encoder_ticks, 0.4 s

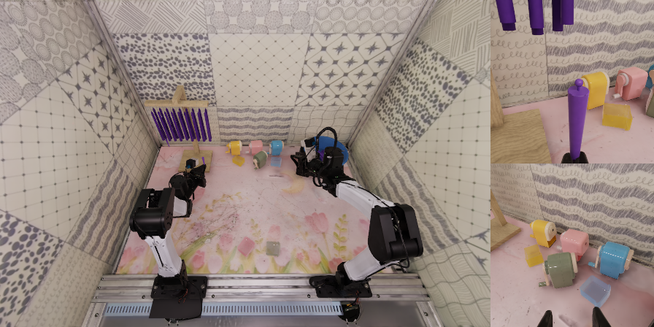R joints 7 92 59 14 -28 -6, 465 -165 221, 77 57 -29, 58 -82 -6, 27. L joints 2 109 38 68 24 1, 470 256 138, 93 -37 -5, -36 -93 3, 4. Camera -119 61 881, 63 0 -77, 0 -100 0
2132,3094,2716,2212,1733,1984,27,2068,3293,2477,2821,2319,2057,4

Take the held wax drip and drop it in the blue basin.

2260,3106,2635,2479,1651,2034,28,1904,3225,2517,2730,2433,2068,0
